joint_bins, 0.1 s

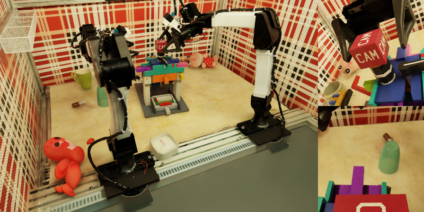R joints 26 100 93 -32 -51 -33, 356 14 300, 10 91 -39, 99 -11 0, 91. L joints 2 85 67 -16 81 61, 334 154 313, 16 -98 -9, -89 -10 -45, 50. Camera -517 394 640, 75 -32 -58, -39 -92 0

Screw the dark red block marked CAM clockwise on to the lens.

128 128 128 128 127 128 244 128 128 128 128 128 128 139
